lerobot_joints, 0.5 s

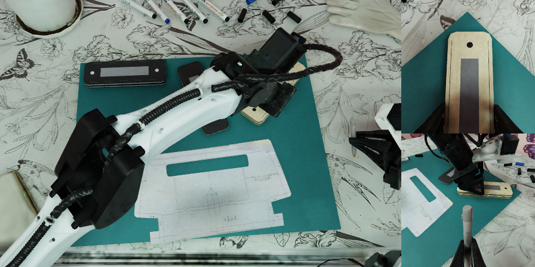R joints -41 83 37 -45 -63 -92, 248 -319 108, 57 68 -47, 77 -64 1, 8. L joints -54 154 137 -39 -5 -8, 400 -199 30, 40 -38 -83, -69 -73 1, 55. Camera 23 -24 712, 39 -3 -92, -7 -100 0
{"right_j1.pos": -41.2, "right_j2.pos": 83.1, "right_j3.pos": 36.8, "right_j4.pos": -45.0, "right_j5.pos": -62.6, "right_j6.pos": -92.2, "right_grip.pos": 8, "left_j1.pos": -53.8, "left_j2.pos": 153.9, "left_j3.pos": 136.6, "left_j4.pos": -39.0, "left_j5.pos": -5.4, "left_j6.pos": -8.1, "left_grip.pos": 60}

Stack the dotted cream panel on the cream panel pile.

{"right_j1.pos": -41.2, "right_j2.pos": 83.1, "right_j3.pos": 36.8, "right_j4.pos": -45.0, "right_j5.pos": -62.6, "right_j6.pos": -92.2, "right_grip.pos": 0, "left_j1.pos": -53.8, "left_j2.pos": 153.4, "left_j3.pos": 135.7, "left_j4.pos": -37.3, "left_j5.pos": -5.8, "left_j6.pos": -7.8, "left_grip.pos": 48}
